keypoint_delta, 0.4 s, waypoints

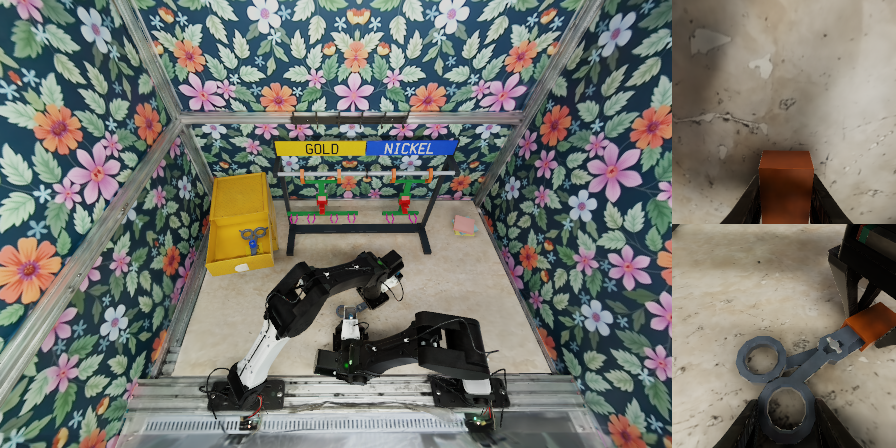R 45 868 303, -1 53 85, 100 -1 2, 40. L 122 871 383, 10 99 5, 51 0 -86, 29. Camera 886, 0 77 63, 100 0 0

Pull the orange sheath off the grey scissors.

R501500498503500499493500501 L524501515505498511511498501
